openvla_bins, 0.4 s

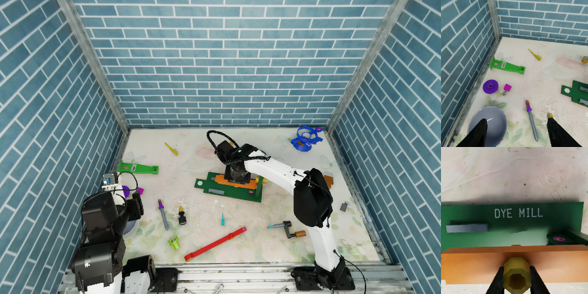R 71 138 928, 4 41 91, 98 15 -11, 26. L -288 149 666, -18 -32 93, 98 -16 13, 66. Camera 903, 1 -64 -77

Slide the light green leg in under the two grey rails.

130 129 128 128 128 128 32 128 128 128 128 128 128 177
